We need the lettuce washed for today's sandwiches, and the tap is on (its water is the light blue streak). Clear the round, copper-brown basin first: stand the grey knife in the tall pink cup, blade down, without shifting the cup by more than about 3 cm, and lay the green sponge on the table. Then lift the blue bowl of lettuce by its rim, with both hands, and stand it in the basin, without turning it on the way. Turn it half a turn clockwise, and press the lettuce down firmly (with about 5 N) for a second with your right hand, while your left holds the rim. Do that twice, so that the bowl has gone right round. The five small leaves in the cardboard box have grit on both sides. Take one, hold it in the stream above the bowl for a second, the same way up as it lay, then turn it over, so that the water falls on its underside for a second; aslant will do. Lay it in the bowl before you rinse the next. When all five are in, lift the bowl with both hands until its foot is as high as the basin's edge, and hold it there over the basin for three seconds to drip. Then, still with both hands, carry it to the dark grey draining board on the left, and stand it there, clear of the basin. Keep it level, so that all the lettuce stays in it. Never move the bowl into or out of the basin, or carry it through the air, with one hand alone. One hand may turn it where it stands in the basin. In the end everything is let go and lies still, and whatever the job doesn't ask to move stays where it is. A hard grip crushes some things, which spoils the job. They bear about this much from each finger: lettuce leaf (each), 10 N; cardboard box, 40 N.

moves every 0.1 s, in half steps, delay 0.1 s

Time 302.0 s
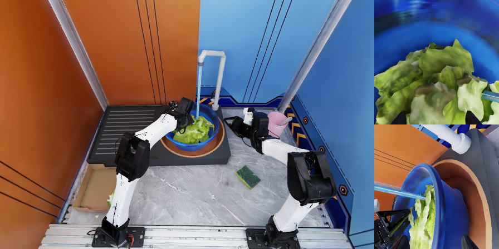C550 R550677400444536574558582504051 L496690412509579560586463535057

L486512509501494504500
L489510507499496504500
L491474496
L493432485
L478394466501506504500
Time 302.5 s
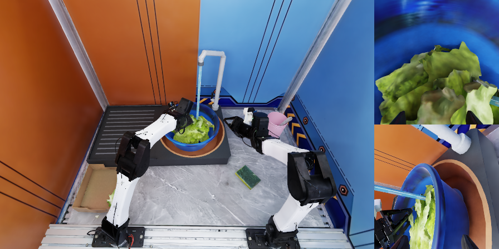C550 R550677400444536575558582504051 L494692412507580560586465537058

L462370449501514504500
L440394432500524508500
L428414426500532508500
L431448429498536509500
L438470436498540509500
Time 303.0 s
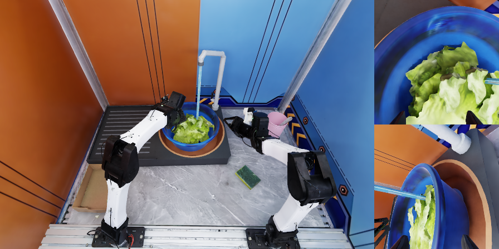C550 R550677400444536575558582504051 L484678404507581558591471530058

L447480438497544507500
L452476443501544506500
L453466445505544503500
L453462445509546502500
L457466444509546502500
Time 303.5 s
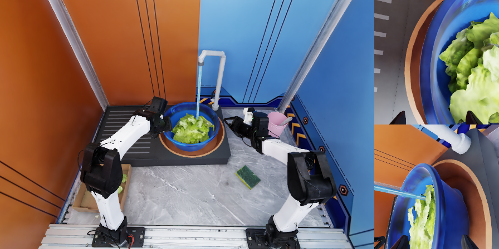C550 R550677400444536575558582504051 L469681392512586550597479511058

L455472445509546502500
L457478444509546504500
L456482442507546505500
L456484442507546505500
L456486440509548504500
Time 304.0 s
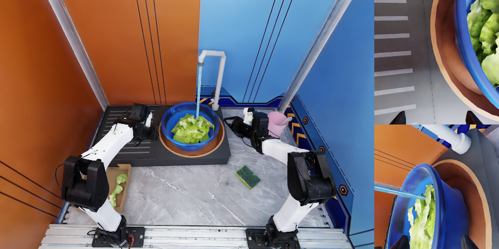C550 R550677400444536575558582504051 L456683382518587545598485490058

L454492434507548505500
L456496432505548505500
L458498432507548503500
L458502430507548503500
L478496446506538501500
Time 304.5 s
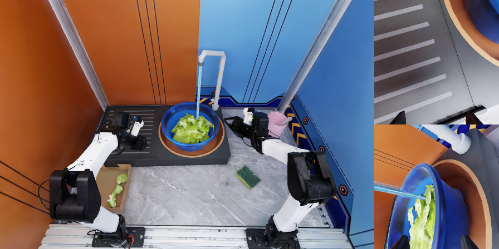C550 R550677400444536575558582504051 L442686372523588541594490469058

L480494447506540501500
L479498443506542501500
L466506430506544501500
L475500442506534501500
L481498443506538501500
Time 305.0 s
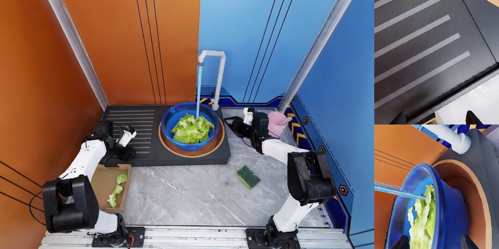C550 R550677400444536575558582504051 L431691362526590536588494452058

L481500441508540500500
L472508430506544499500
L481502441506536499500
L487500443507538496500
L492500444509538496500
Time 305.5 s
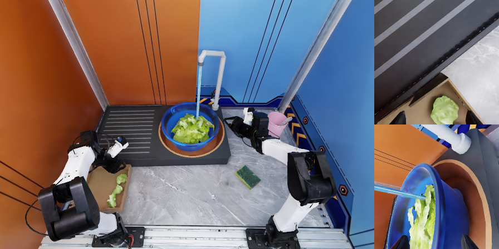C550 R550677400444536575558582504051 L421695352528591532578498438058

L489500443507536496500
L492498448507532496500
L503494458507530494500
L508492463506526492500
L511492469506522490500
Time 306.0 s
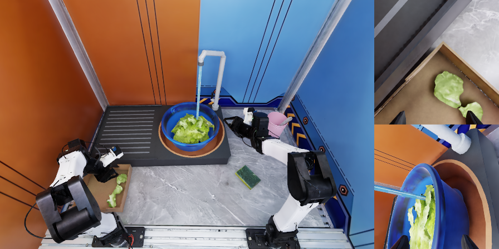C550 R550677400444536575558582504051 L414698344529591529567502426058

L514492472504518489500
L517494474504516489500
L519494475503514487500
L519496475501512487500
L519496477501512487500
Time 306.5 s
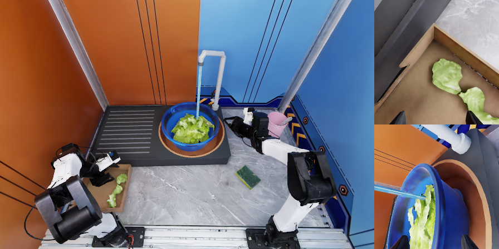C550 R550677400444536575558582504051 L411698341530591528561505421058

L522494481501510487500
L525492484501506485500
L528490488499504486500
L528490490499502486500
L529490491499502486500
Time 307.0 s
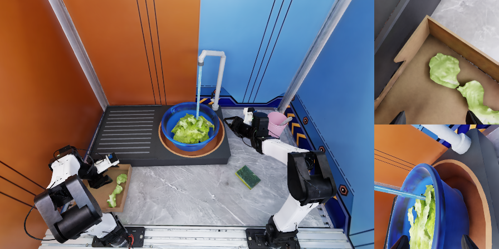C550 R550677400444536575558582504051 L410699339531591527557505418058

L527490492499502486500
L525490492499502488500
L518492496500500492500
L510494500
L504496501
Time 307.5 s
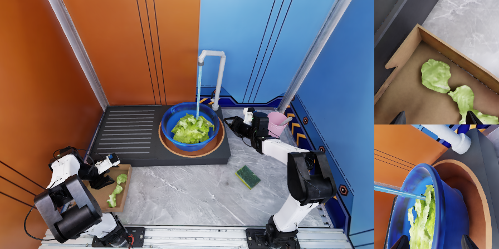C550 R550677400444536575558582504051 L413698338536589526557501418058

hold
hold
hold
hold
hold
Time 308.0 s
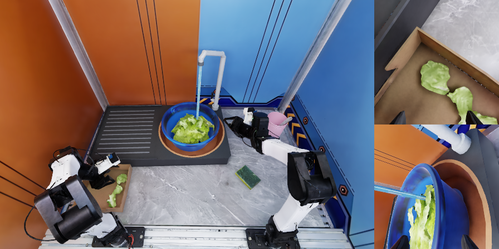C550 R550677400444536575558582504051 L413698338537589527557501418058

hold
hold
L508524506
L518548514
L528570522502502502500
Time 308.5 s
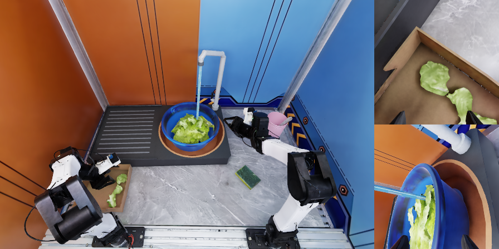C550 R550677400444536575558582504051 L414700338537589526558500418058

L524576534
L515568538505500503500
L506558538505498505500
L502546534507496505500
L501540531505496505500
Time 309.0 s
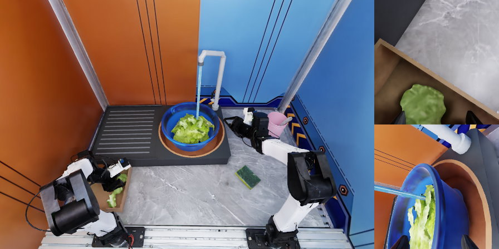C550 R550677400444536575558582504051 L421712340538589525556499417058

L497528523505496503500
L494518520
L494512512
L495510507
L497510505
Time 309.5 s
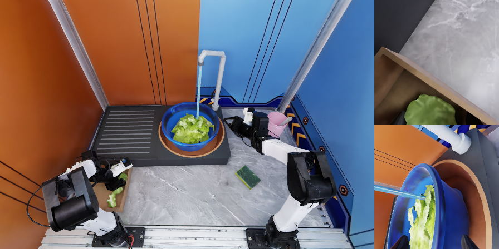C550 R550677400444536575558582504051 L421715343537589528557502418058

L498510502
L498508502498502500477
L498504502498502502477
L498502502498502502487
hold
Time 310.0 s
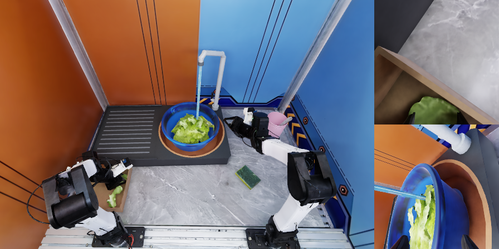C550 R550677400444536575558582504051 L421717343537589527557502418037

L496500501
L496498501
L491470498
L488442494
L491412496
L497392495
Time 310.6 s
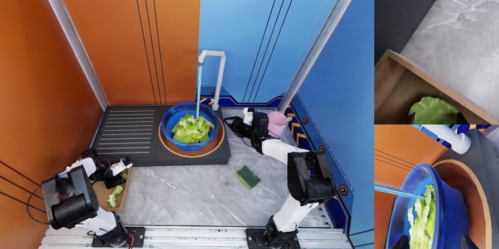C550 R550677400444536575558582504051 L421713344536589526556501417037

L534396515
L569408534497500495500
L587432542496498493500
L580446544496490493500
L563454543496484493500
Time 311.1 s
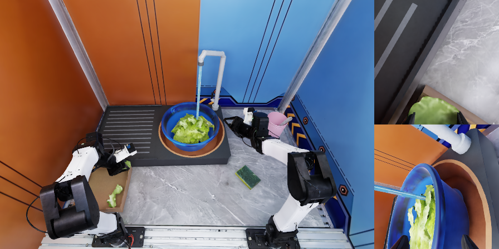C550 R550677400444536575558582504051 L430696351537589527552504414037

L541464538497484497500
L541466544499484496500
L547468547499486494500
L555464555501486494500
L544466550503488495500
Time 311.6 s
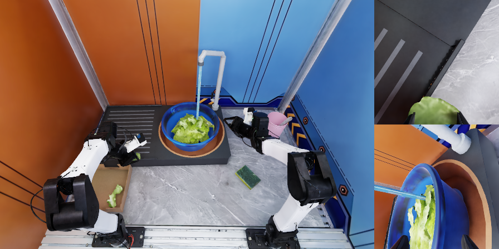C550 R550677400444536575558582504051 L441690359538589526556500417037

L542468552505486495500
L547466555505484495500
L556462565506484492500
L548466557509486494500
L544466560508484492500
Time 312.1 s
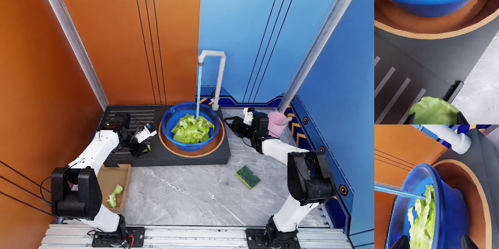C550 R550677400444536575558582504051 L453685367539588528559499419037

L549466561506482492500
L557462573508482490500
L549466561508484492500
L549468561508482490500
L549466563508482488500
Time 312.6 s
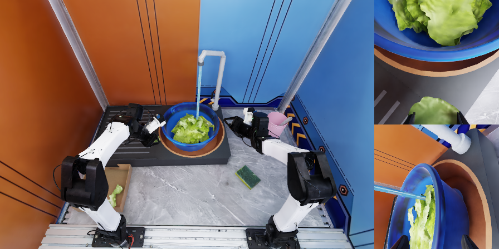C550 R550677400444536575558582504051 L463681377541586531564497423037

L560462575510480488500
L551468562510484490500
L551468562510482488500
L553466564509480486500
L562462574509478484500
